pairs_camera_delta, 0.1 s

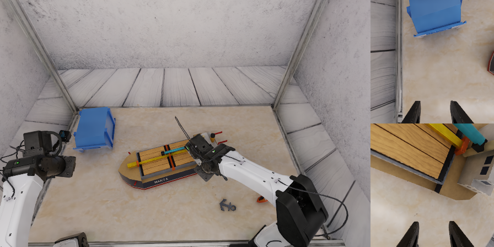R 93 174 841, 7 26 96, 70 -70 14, 41. L -426 149 757, -15 16 98, 98 15 12, 36. Camera 865, -1 -66 -75

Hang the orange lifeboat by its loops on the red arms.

R: position x=+29 y=+12 z=-5 rotation rx=-2.2 ry=+5.9 rz=+14.1 grip=+1 | L: position x=+0 y=+0 z=+0 grip=+1
